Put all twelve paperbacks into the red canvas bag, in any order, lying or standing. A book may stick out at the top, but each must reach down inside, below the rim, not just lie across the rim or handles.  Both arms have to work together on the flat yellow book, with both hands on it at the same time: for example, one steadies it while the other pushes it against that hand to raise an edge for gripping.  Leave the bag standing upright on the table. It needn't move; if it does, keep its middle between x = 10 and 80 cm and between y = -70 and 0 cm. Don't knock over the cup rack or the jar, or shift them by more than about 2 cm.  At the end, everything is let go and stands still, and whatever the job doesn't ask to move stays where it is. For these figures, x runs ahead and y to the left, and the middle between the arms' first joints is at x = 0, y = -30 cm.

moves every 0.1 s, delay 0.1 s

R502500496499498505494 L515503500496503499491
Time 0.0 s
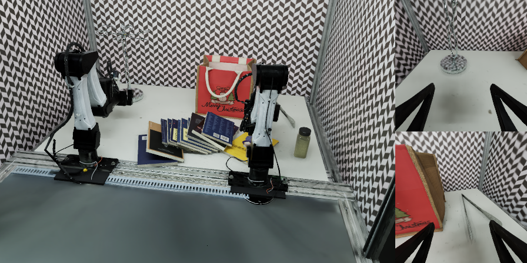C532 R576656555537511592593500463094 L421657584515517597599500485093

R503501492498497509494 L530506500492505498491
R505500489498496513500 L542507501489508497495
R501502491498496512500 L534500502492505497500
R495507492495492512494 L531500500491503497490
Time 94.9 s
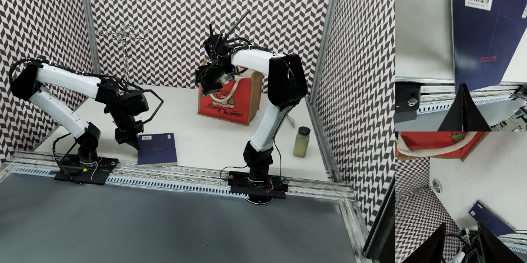C532 R506633538459575553539566436052 L450675498528595512595471513000

R478526490515490495500
R484521494512493497500
R485518495513494497495
R483517494515493498495
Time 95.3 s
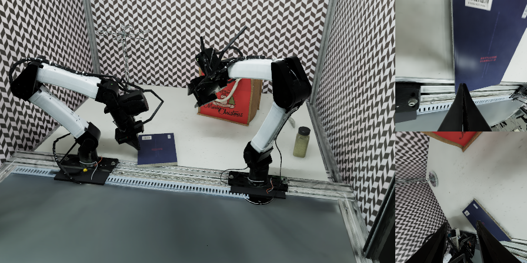C532 R500642533457572554549569446047 L450675498528595512595471513000

R479524487516491497500
R485518492513494498500
R487516492514494498495
R486515490515494499495
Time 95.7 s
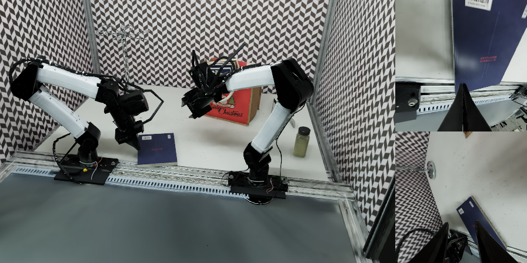C532 R494650527454569556557571459043 L450675498528595512595471513000

R483523482516491498500
R488517488513494498500
R490514488513495499495
R490515486514494500495
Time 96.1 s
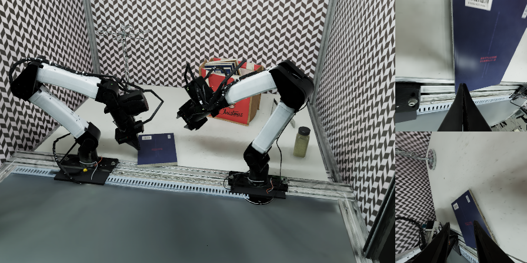C532 R489657520450565558563573473038 L450675498528595512595471513000

R490525477514492498500
R495519486511495499500
R495515486511495500500
R496512485511495501500
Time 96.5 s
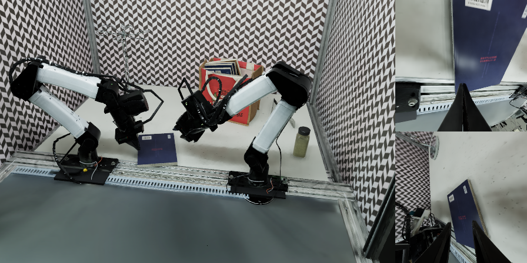C532 R486664512446560558566573486035 L450675498528595512595471513000

R497517479510493500500
R499516485508495500500
R501511490507497501500
R501508492507498501500
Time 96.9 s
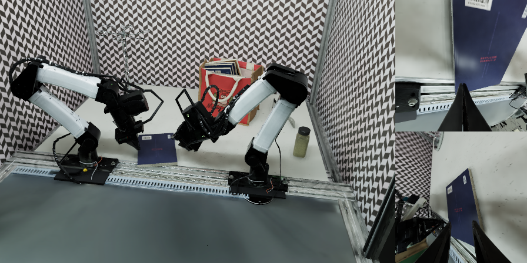C532 R484669505441557557568574497035 L450675498528595512595471513000

R502508491506498501500
R504508493505498500500
R505508495504499500500
R504507496504499499500
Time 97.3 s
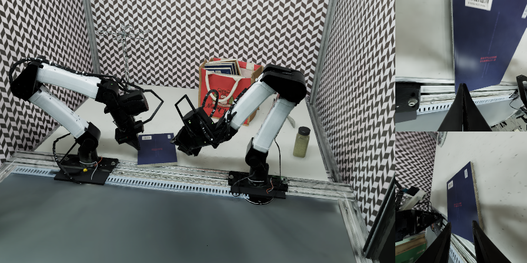C532 R484671500437554557567575503035 L450675498528595512595471513000

R504508496504499499500
R505509496504499499500
R506510496503500499500
R506507499
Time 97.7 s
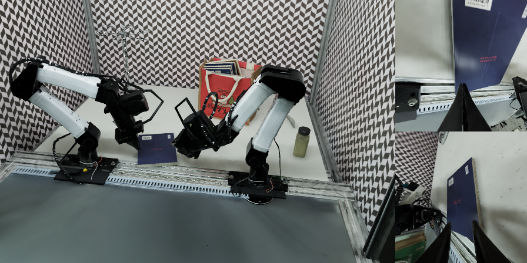C532 R484672498436553556566575506035 L450675498528595512595471513000

R505505501
R505504503
R506505502
R506506502
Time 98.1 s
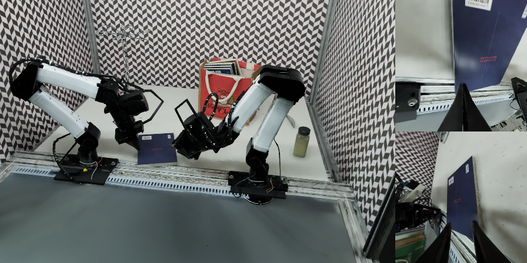C532 R483672498436552556566575507035 L450675498528595512595471513000

R506506502
R505505501
R503502501
hold
